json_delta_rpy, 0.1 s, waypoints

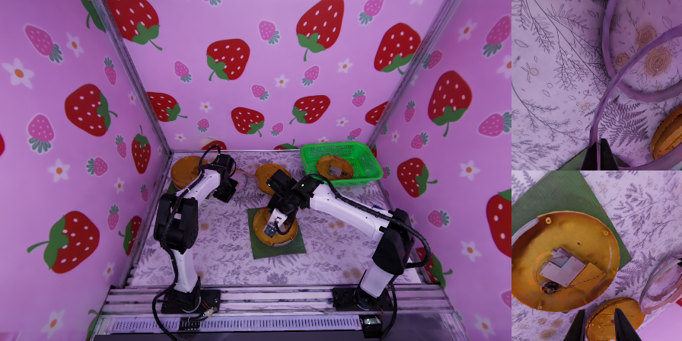R 262 2 155, 17 30 -94, 45 83 34, 25. L 399 189 78, 23 -12 -97, 83 -50 26, 3. Camera -118 77 874, 64 -1 -77, -1 -100 0

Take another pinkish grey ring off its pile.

{"right": {"position": {"x": 0.0, "y": -0.1, "z": -0.6}, "rotation": {"roll": 0.0, "pitch": 0.1, "yaw": -0.1}, "grip": 0.28}, "left": {"position": {"x": -35.3, "y": -12.0, "z": 26.7}, "rotation": {"roll": -2.6, "pitch": -0.5, "yaw": -23.5}, "grip": 0.02}}
